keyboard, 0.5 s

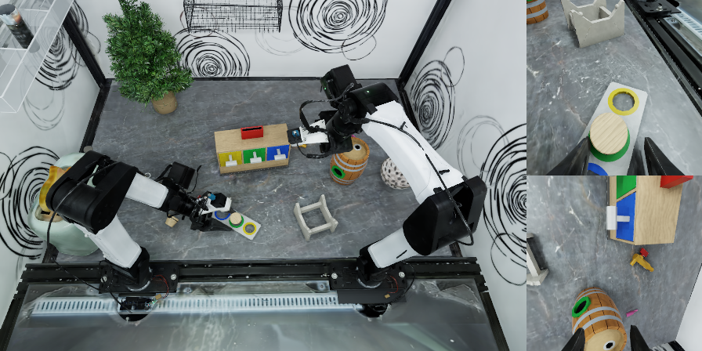R 165 668 496, -13 94 32, -14 -34 93, 41. L -86 857 357, 84 53 -14, -14 -3 -99, 48. Camera 881, 1 86 51, 100 -1 0

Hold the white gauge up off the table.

L> a50 r18 w45 i10 e10 j20
